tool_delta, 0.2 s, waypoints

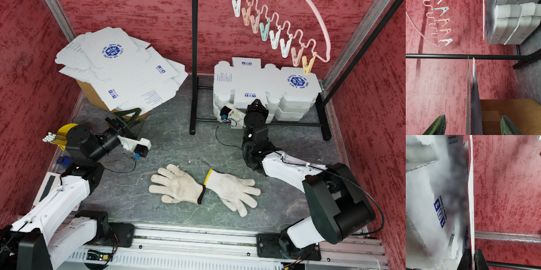R 196 644 505, 24 12 96, 2 -99 12, 2. L -192 609 419, 66 3 75, -1 100 -3, 53. Camera 853, 1 86 50, 100 -1 0

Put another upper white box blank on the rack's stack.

R502500508502500501498 L499491502503500502501
